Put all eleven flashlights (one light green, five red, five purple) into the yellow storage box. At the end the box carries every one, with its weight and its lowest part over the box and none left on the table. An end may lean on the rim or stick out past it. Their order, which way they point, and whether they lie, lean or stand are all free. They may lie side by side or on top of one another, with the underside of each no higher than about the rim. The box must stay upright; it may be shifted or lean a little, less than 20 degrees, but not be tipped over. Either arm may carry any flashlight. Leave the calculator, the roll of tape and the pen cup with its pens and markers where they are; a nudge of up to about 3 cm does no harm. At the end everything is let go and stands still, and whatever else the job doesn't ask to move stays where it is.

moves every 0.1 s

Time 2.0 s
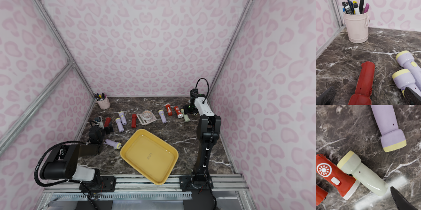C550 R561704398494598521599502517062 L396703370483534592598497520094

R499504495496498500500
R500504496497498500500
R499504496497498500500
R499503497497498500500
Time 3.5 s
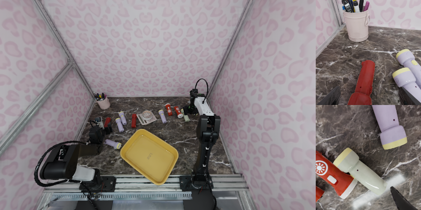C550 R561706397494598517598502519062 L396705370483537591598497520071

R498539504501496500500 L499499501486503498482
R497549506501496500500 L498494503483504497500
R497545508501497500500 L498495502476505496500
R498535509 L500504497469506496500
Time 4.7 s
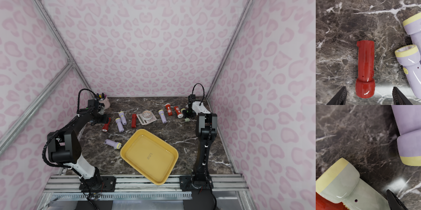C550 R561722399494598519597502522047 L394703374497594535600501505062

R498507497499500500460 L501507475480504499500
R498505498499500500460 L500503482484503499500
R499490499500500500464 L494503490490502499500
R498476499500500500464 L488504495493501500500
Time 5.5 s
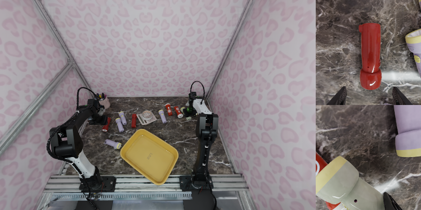C550 R560712397493599515592500539037 L391706370498598520600501502062

R474434458507450494490 L498498499
R469450450507448495490 L498499498
R472470451505457496490 L498499498
R476481461505466497490 L498499498
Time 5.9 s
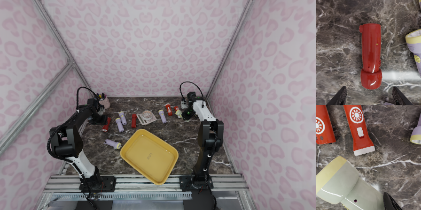C550 R551701382491598514566495575037 L391705370499598520600501502062

R486484480505479499490 L499500498
R492483494506488500490
R496481503507494501490
R497481503507496501490
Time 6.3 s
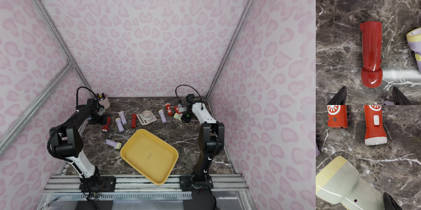C550 R549701378490599513556494583037 L391705370499598518600501502062

R497481501506497501490
R497482500505498501490
R497483500505499501490
R497488500503499501490
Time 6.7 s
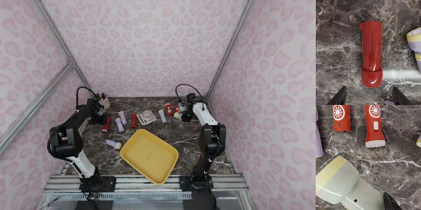C550 R549697378489598518555491583037 L391705370499598518600501502062

R498495500
hold
hold
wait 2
R494499489 L502505513
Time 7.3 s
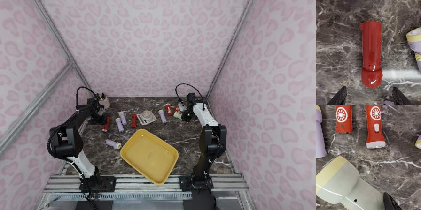C550 R548696378489598519554490584037 L391705370499598518600501502062

R487496478 L503511525501500499500
R476493457 L504528533
R469488442 L505542533
R465489433501504500490 L505540524
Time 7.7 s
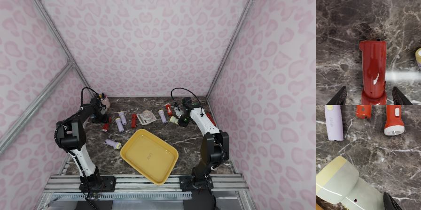C550 R538694364486598517550492586037 L390716378500599516600500501062

R465492430501506499490 L505531518
R467500429499507498490 L504516514505500500500
R469504429499508498490 L503509509504500500500
R470506430499510497490 L504508503502500500494
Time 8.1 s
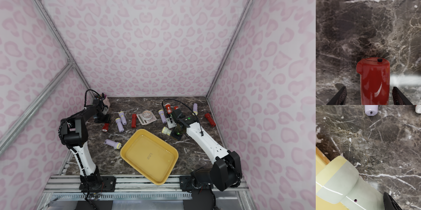C550 R523692339485597517547492588037 L390720383499598520600501501061

R471506431499511497490 L505509498499500499494
R475511440499512497490 L505509496499499499491
R481518450500513497490 L505508495498499499494
R494538471501514496490 L505507495498499500490
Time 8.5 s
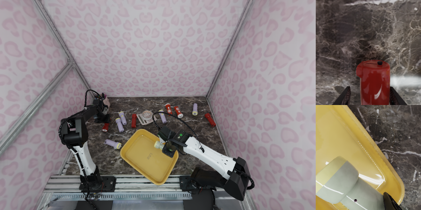C550 R512695316485598513545495589037 L390721383500598521600500501050

R501553489502514497490 L505507495498500500493
R505562507504513498490 L504507496498500500460
R501563517506510501490 L502505497499499500460
R497551521507507502490 L500490498499499500463
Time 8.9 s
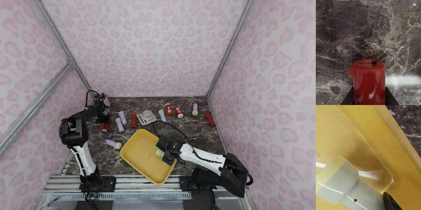C550 R515715311492599510550495586037 L391722382500598520600500501037

R495539522508506504490 L500478498499499500463
R493522522508505504490 L504455495499506500463
R494515519508504503490 L507432494501513500490
R500511514505503500514 L517424490503525500490
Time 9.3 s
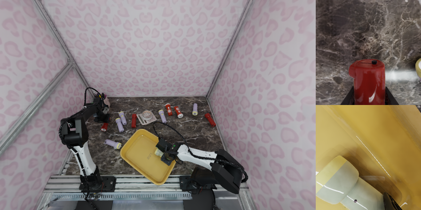C550 R512722315487598514552495585037 L392715381501599516600499496037

R505509510504503499509 L526422481504534500490
R507493506503503497508 L538437469504539500490
R506477503503503497500 L545453460502541500490
R504450504502504497516 L540470462501534499490
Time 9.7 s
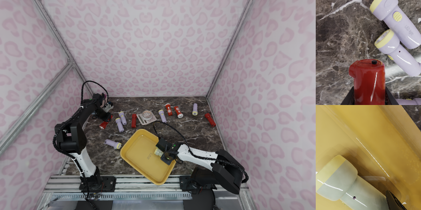C550 R511718315486598515553495585049 L403700374507598517593499463037

R502429506503506498516 L532482467501526499490
R504429519502511498509 L517487480501516499490
R512441528499515496500 L507486490503509499490
R518467551497521496500 L502483497505505499490
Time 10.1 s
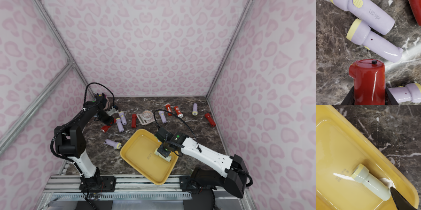C550 R507693324481596521560495580061 L409700368510599512586497449037

R518486568496525497500 L501483498505504499490
R514500579496526499500 L501482499505503499490
R508503584498526502500 L501482500505503499490
R504501588500526505500 L501484500505502499490
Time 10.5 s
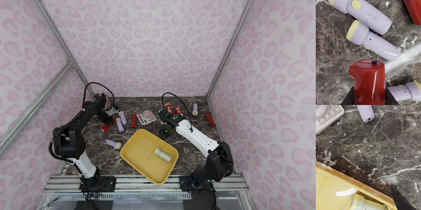C550 R511691349487597521579497561061 L409698367511598514585498447037

R502500591503527506500 L500489500503501500490
R501503593504526506500 L500495500
R501508593504525506500
R501523579503521504500
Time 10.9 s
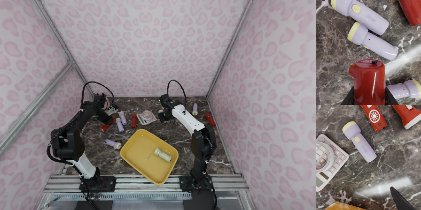C550 R511691378487595527592501540061 L409696367511598516584499446037

R501535564502517503500
R502540541501511501500
R501537529501507500500 L499500502
R502525521503505500500 L499500502
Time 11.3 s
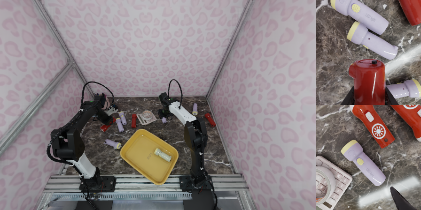C550 R510701389488596527595503532061 L409696367511598516584499446037

R503518518503505500500
R505515514502505500500
R506515510501504499500
R506515508500504499500
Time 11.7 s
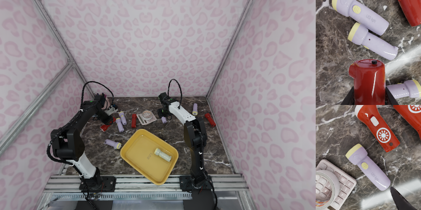C550 R509702391486595530595504532061 L409696367511598516584499446037

R506515506500504499500 L499502500
R508515506499504498500
R508516505499504498500
R506514504499503498500
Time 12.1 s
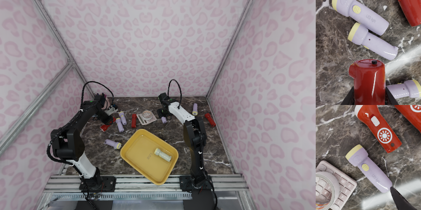C550 R509704392487595529595504531061 L409696367511598516584499446037

R506510503499503499500
R505504503
R503500502
R502499501
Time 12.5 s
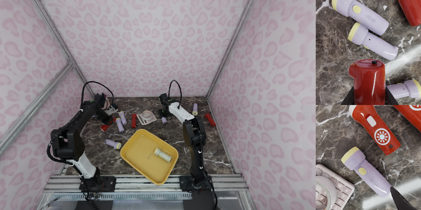C550 R510706392487595529596504529061 L409696367511598516584499446037

hold
hold
hold
hold
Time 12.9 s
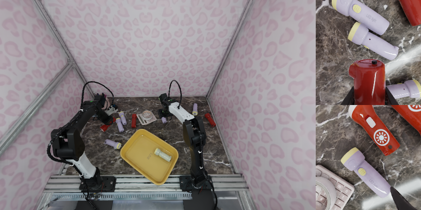C550 R510706393488595529596503528061 L409696367511598516584499447037

hold
R500510504500499499500 L510497492
R500522509501499498500 L520494484
R499536515 L538491467
R498547518 L553487452
R498540516 L562485443
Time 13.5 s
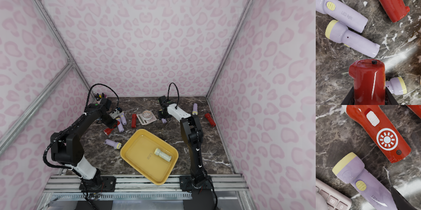C550 R510717396490595528596502528061 L421695358511598514583499444037

R498528514 L563487442502497499490
R498513512503498500500 L561494441500495499490
R498504511504498500500 L560499441500494500490
R498502508503498500495 L553506445500492500490
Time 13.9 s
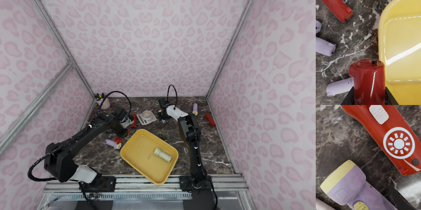C550 R510723398490595529596502528061 L444693339512598514579499439037

R499501505502498500495 L547511450500491500490
R500501503501498500491 L530530467501490500490
R500501503501498500494 L518546482502490499490
R500501502500498500491 L506559495503491499490
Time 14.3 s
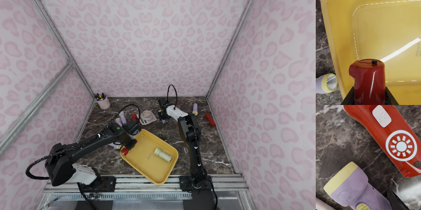C550 R510723399490595530596502528050 L453703326509599512581500442037

R500501502500499500494 L504563502504494498490
R500501501500499500460 L506552507505496497490
R500500501500499500460 L507540507505498497490
R499484501501499500464 L507522507505499497490
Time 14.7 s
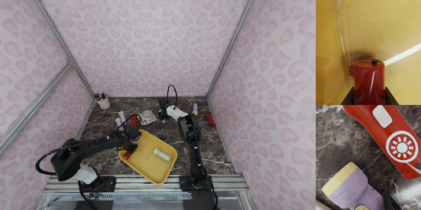C550 R510723399490595530596501529037 L453720326508599512584500445037

R499470501500500500464 L506514506505499498490
R497448496500511500464 L503508503503499499514
R495429492501523501490 L500508499502499500508
R492429479501539500490 L498492497501499501508
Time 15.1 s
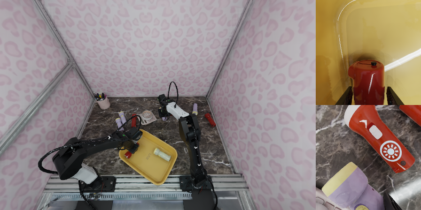C550 R510713400494595530598501518037 L455721329511598516584499445046

R487432464501551500490 L497476495
R483445449501556500490 L497449495500499501513
R484456442501558500490 L499425497501500500513
R492468446501550499490 L495422505502496500508
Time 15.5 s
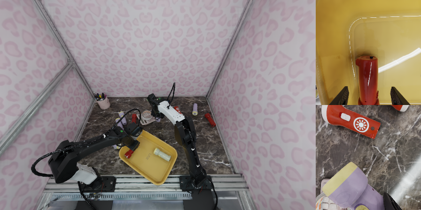C550 R501702388508596528596500473037 L457705331513597518584499446057

R498474455503542499490 L488432508500493502500
R506479472504529498490 L478461526498484503500
R509481484504519498490 L472481545498476503500
R510480492504511499490 L471498564500468503500
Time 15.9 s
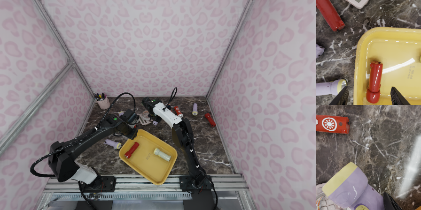C550 R500701380516596525586499449037 L454690344512597523592498461058

R508480494504507499490 L474504573503465502500
R507480495504504499490 L479504575506465501500
R507480495503503498490 L482503576508467500500
R506481495503502499490 L488516561507474500500
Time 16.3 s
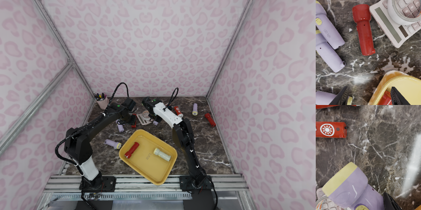C550 R501700380517595525584499446037 L448692365502596527600501490058

R503485496 L492529546506481500500
R500490498 L495534526504488500500
R498497499 L498531518503493500500
R498503499 L498523511503496500500
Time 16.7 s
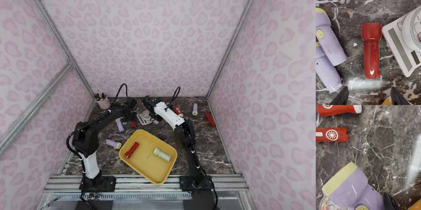C550 R502695379518594527583500445037 L447701376498595531600500505058

R498504500 L498518508502497501500
R499504501 L498512504
R499504501 L498509502
R499504501 L497508500
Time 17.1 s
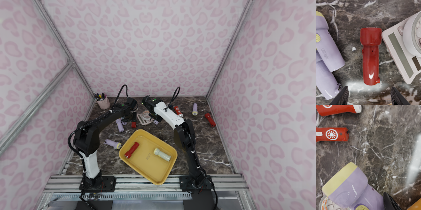C550 R502695379518595527583500445037 L447703378499595532600499506058

R499504501 L497508499
R499504501 L497508499
R499504501 L496508499
R499504501 L497508498
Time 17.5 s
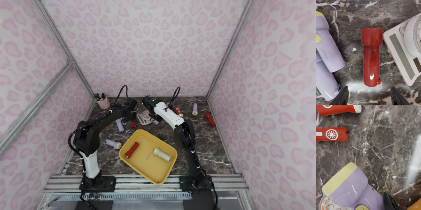C550 R502695379518595527583500445037 L447704378498595532600500507058

R499504500 L498506498
R499503500 L499503499
R500503500
R500503500
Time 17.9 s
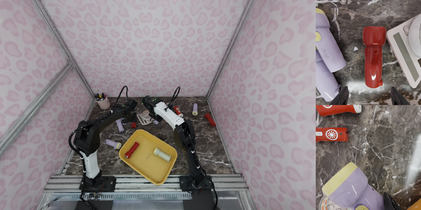C550 R502695379518595527583500445037 L446705378496595532600501507058

R500503500
R499503500
R500502500
hold
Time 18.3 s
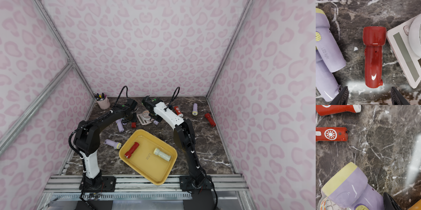C550 R502696379518595527583500445037 L446705378496595532600501507058

hold
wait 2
L502511500500502500500
L503523500
L504537504500503500500
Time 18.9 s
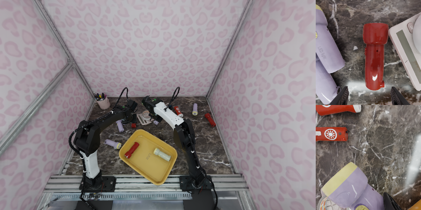C550 R502696379518595527583499445037 L446710377496595531600502507058

L504544511501503500500
L505536514502503499500
L505525515503503499500
L504511514503503498500
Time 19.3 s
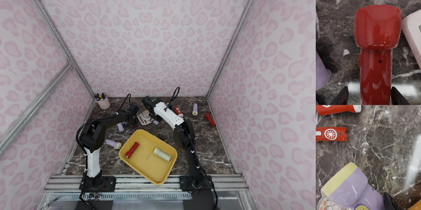C550 R502696379518595527583499445037 L446722379495595530600503506058

L503505512503502498500
L502503508502502499500
L501502505
L501501503501502499492
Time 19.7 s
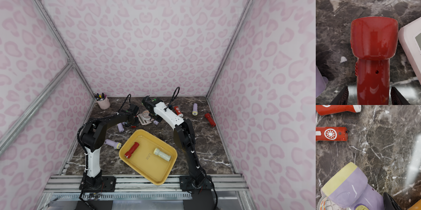C550 R502696379518595527584499445037 L447723381496595532600502506056

L501501503500502499492
R495500489 L500501502500502499490
R489500478 L500501502500502499494
R480500456 L500501501500501499460
